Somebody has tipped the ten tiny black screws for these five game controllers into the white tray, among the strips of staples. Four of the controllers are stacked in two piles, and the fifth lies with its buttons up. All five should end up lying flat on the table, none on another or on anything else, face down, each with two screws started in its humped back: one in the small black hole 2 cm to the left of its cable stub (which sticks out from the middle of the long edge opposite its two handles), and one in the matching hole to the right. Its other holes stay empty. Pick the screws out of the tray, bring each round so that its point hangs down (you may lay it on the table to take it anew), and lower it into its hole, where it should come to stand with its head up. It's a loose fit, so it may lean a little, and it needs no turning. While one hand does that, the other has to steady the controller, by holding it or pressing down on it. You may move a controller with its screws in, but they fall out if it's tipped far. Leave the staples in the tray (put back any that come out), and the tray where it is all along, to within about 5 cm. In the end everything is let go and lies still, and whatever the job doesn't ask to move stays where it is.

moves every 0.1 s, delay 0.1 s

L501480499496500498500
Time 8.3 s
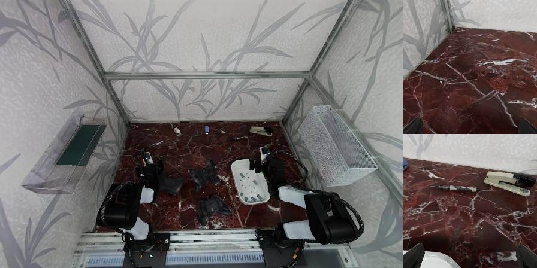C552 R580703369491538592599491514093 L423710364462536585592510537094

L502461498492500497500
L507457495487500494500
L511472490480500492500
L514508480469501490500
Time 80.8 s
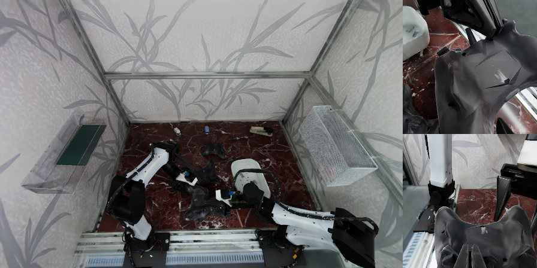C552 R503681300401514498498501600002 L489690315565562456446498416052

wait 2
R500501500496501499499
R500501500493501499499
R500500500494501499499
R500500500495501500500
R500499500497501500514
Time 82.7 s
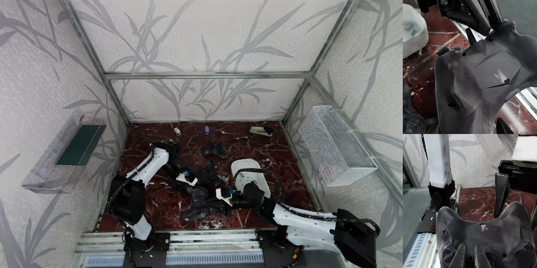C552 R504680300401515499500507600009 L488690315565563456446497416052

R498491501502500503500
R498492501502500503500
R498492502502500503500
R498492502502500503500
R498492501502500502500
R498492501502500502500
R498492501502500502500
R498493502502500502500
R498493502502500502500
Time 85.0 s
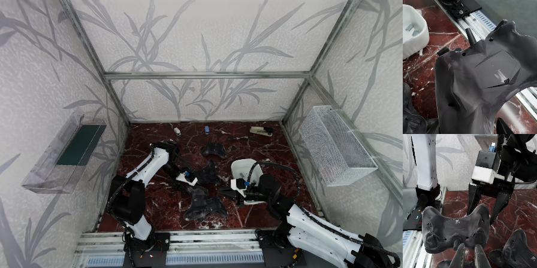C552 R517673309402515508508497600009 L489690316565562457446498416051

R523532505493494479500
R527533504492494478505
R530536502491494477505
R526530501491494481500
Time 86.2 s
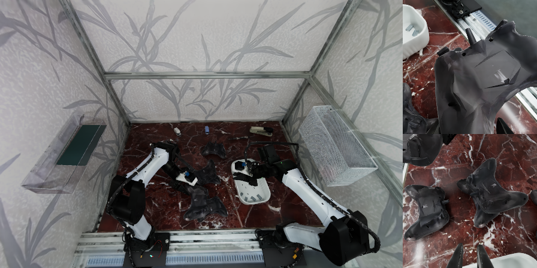C552 R538686331425565508505493600014 L489690316565562457446498416051

R529523500491499482500
R531524502490499480500
R533525502490499478500
R529521500490499482500
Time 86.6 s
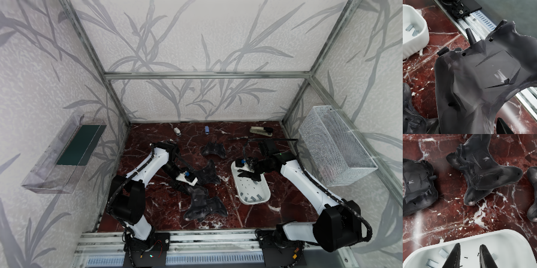C552 R545691338437577509504492600018 L489690316565562457446498416051

R532523501490500481500
R534524501489500479500
R528521499489500482500
R529526499490500481506
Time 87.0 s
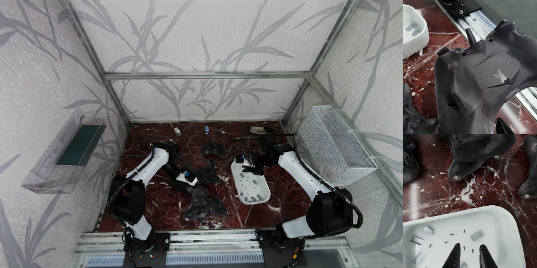C552 R553695346452587510504490599018 L489690316565562457446498416051

R531531497490500480506
R528530496489500482500
R524537494490500483500
R519542491491500485500
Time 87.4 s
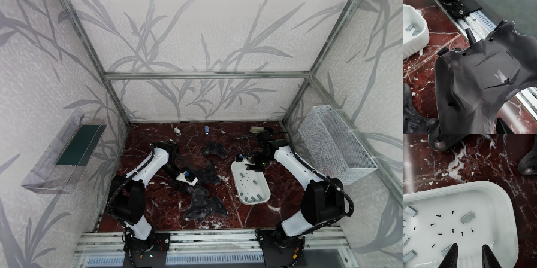C552 R560701351468594509503491600024 L489690316565562457446498416051

R515545489492500487500
R512540485490500490500
R508538482490500492500
R505533481491500494500
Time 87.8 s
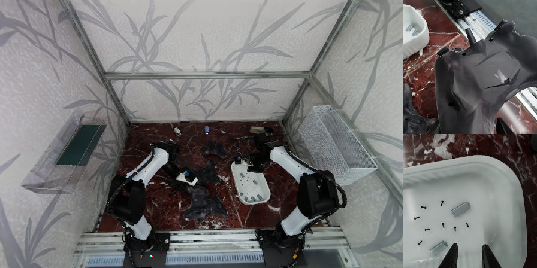C552 R564711354478597510503490599024 L489690316565562457446498416051

R504533479491500495500
R504532477490500496500
R503528478490500496500
R503525478490501496500
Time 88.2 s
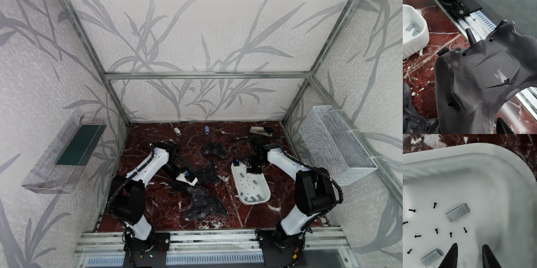C552 R564717355482598511502489599024 L489690316565562457446498416051

R503523477490501497500
R504523476489501497500
R504524474489501497500
R504524474489501497500
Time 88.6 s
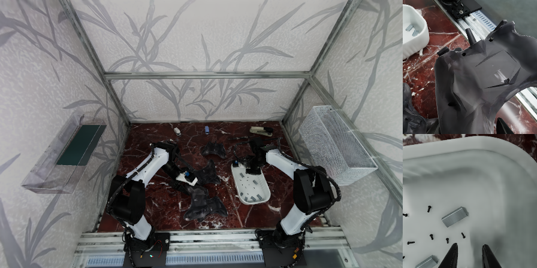C552 R564720356483598512502488599024 L489690316565562457446498416051

R504521473488501497500
R503517474488501497500
R503515475489501498500
R503513475489500498500
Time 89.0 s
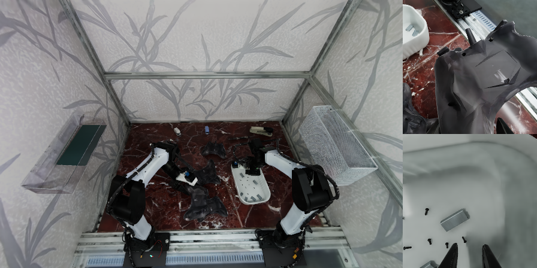C552 R564722355484598512502488599024 L489690316565562457446498416051

R504513475489500498500
R504513474488500498500
R504512475489500498500
R503509479491501499500
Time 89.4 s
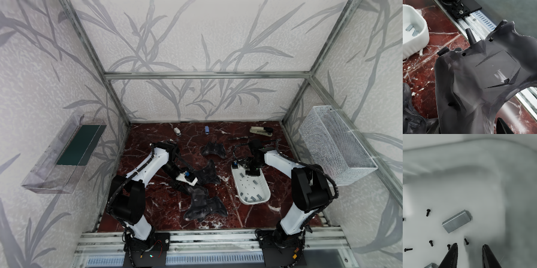C552 R564723354485598509502491600024 L489690316565562457446498416051

R501504486494500499500
R500501493497500500500
R499500498
hold
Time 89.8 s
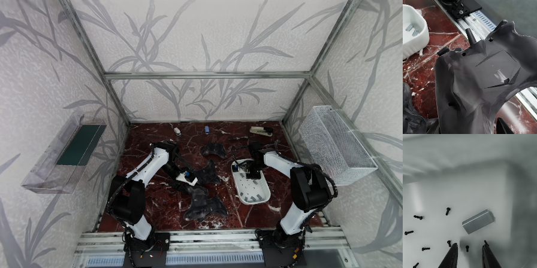C552 R565725350486599503502497600024 L489690316565562457446498416051

hold
hold
R499501500500500500495
R498502500499500500495
R498504499499500500491
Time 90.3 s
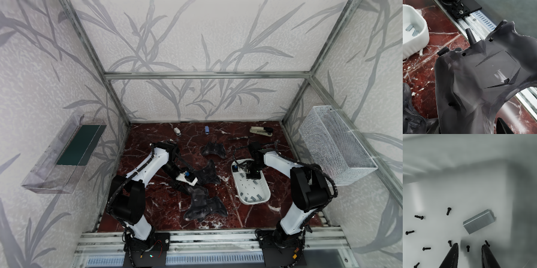C552 R565725349486599503502497600021 L489690316565562457446498416051

R497505499498500500493
R498502500
R498501501
R498499502
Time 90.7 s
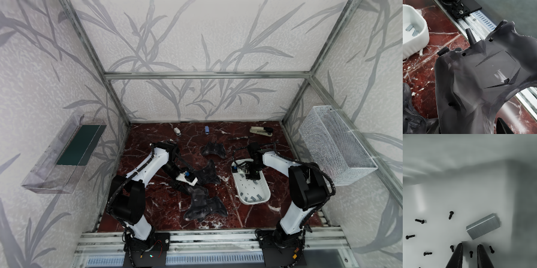C552 R565727349487599500502500600013 L489690316565562457446498416051

R498498502
R498498502
R498498502
R498500502
R499503503500500500500
R499503503
R499502503
R499500503
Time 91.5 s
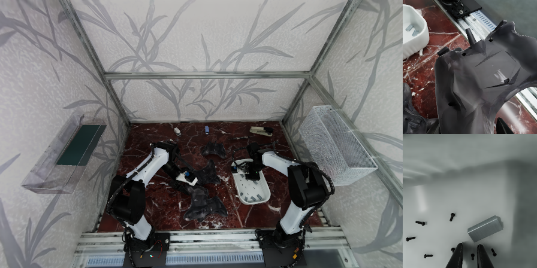C552 R565728348487599499502501600013 L489690316565562457446498416051

R499500503
R499500503
R499500503
R499500503
R499500503
R499500503
R499500503
R500500502
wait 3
R500500500
R500499500
R500499500500499500488
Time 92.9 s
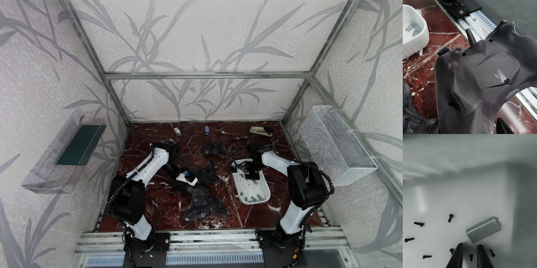C552 R564728349487599500502501600013 L489690316565562457446498416051

R500499500500499500488
hold
hold
hold
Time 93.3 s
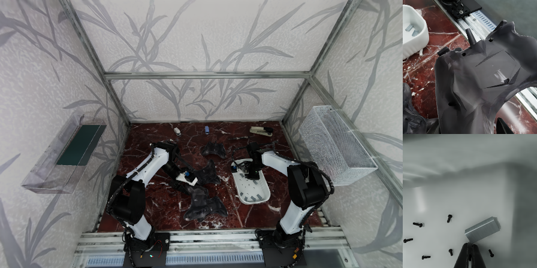C552 R564728349487599500502500600002 L489690316565562457446498416051

hold
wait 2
R500493500
R500486500
R500487499
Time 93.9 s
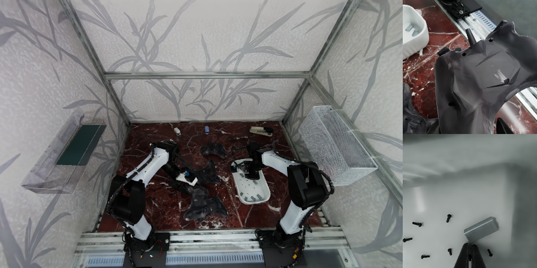C552 R564727350487599501501500600002 L489690316565562457446498416051

R501490497
R501494495
R501494496
R501494497
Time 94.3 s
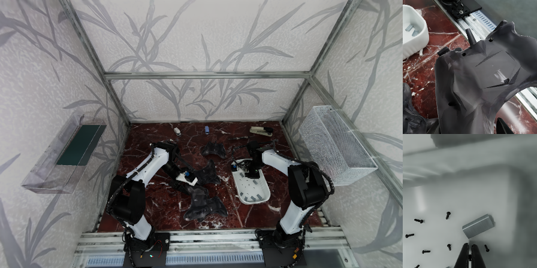C552 R564726350487599500501500600002 L489690316565562457446498416051

R501494497
R501494498
R500495499
R500497499
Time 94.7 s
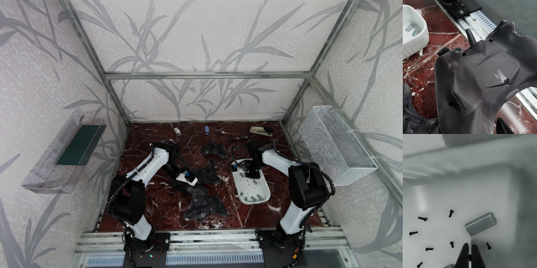C552 R564725349487599500501500600002 L489690316565562457446498416051

hold
hold
hold
R500479499500500502500
R500456499500500505500
